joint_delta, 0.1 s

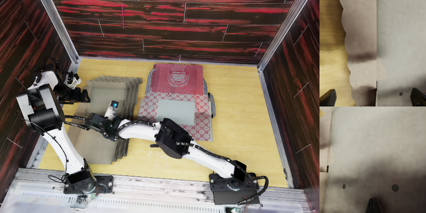R joints 69 156 132 -25 32 73, 309 276 24, 69 33 -64, -7 -85 -52, 0. L joints 21 117 89 -56 16 24, 395 406 64, 17 -23 -96, -9 -97 22, 89. Camera -173 2 889, 54 0 -84, -2 -100 -1

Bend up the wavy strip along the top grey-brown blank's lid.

R499509516481496501500 L492521481539510482500
